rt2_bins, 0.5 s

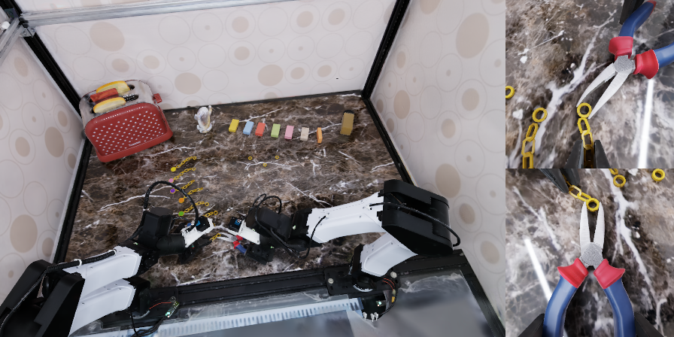R 127 -9 26, 22 50 -84, 92 -40 0, 65. L 158 124 13, 25 -72 -64, -95 -31 -1, 9. Camera -178 -2 859, 57 -4 -82, -11 -99 -2

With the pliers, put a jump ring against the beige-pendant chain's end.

0 128 126 131 130 127 128 188 128 128 128 128 128 128 232
